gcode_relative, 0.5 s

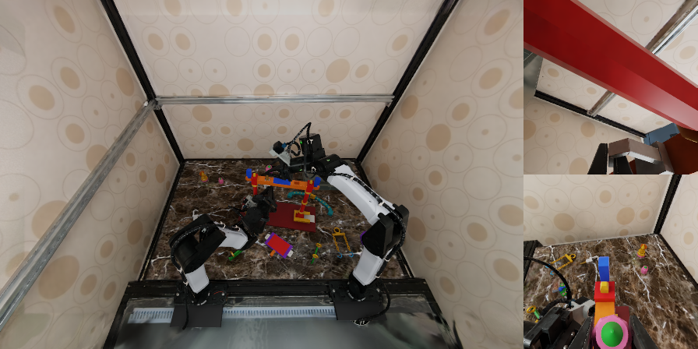R 368 29 341, 17 90 -40, 98 -19 -1, 27. L 357 23 231, 94 -34 11, 9 52 85, 4. Camera -126 71 897, 65 -2 -76, -2 -100 0

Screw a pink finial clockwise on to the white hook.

T1 G91 G1 X0.4 Y-0.1 Z0.2 A0.2 B-0.1 C-0.1 S12.7
T2 G91 G1 X0.0 Y0.0 Z0.0 A0.0 B0.0 C0.0 S0.0
